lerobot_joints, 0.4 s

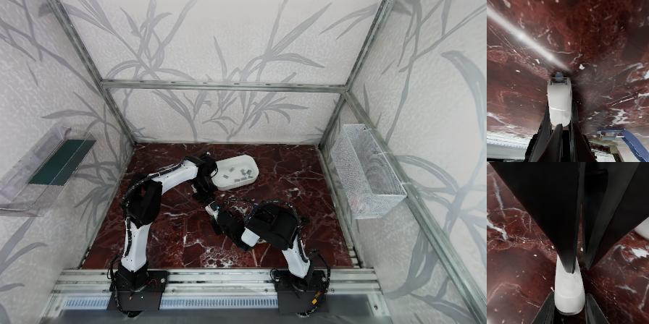R joints 58 117 35 52 16 8, 269 46 12, 67 57 -48, 65 -76 0, 28. L joints -30 122 93 -67 20 -74, 298 62 56, -26 -25 -93, 70 -71 -1, 11. Camera -130 -64 901, 63 -2 -78, -1 -100 3
{"right_j1.pos": 58.0, "right_j2.pos": 116.7, "right_j3.pos": 35.2, "right_j4.pos": 51.8, "right_j5.pos": 15.6, "right_j6.pos": 8.0, "right_grip.pos": 30, "left_j1.pos": -29.8, "left_j2.pos": 121.9, "left_j3.pos": 93.4, "left_j4.pos": -67.2, "left_j5.pos": 20.2, "left_j6.pos": -74.1, "left_grip.pos": 12}

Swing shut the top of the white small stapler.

{"right_j1.pos": 58.0, "right_j2.pos": 117.0, "right_j3.pos": 35.0, "right_j4.pos": 50.5, "right_j5.pos": 15.1, "right_j6.pos": 7.8, "right_grip.pos": 24, "left_j1.pos": -30.0, "left_j2.pos": 119.7, "left_j3.pos": 87.8, "left_j4.pos": -64.9, "left_j5.pos": 20.6, "left_j6.pos": -74.9, "left_grip.pos": 11}
